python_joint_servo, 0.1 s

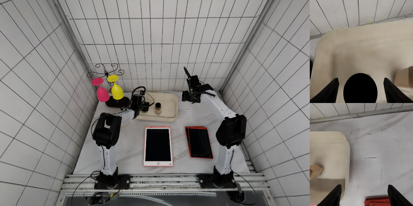R joints 16 113 108 -55 9 21, 482 -189 201, 51 -1 -86, -10 -99 -5, 71. L joints -18 115 72 6 -3 -1, 522 142 102, 77 -22 -60, -28 -96 0, 68. Camera -119 51 892, 63 0 -77, -1 -100 -1
right.servo_j([0.288, 1.981, 1.891, -0.956, 0.163, 0.361])
right.gripper.move(0.071)
left.servo_j([-0.308, 2.007, 1.261, 0.107, -0.044, -0.020])
left.gripper.move(0.068)

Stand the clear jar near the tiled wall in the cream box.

left.servo_j([-0.310, 1.831, 1.216, -0.015, -0.040, -0.019])
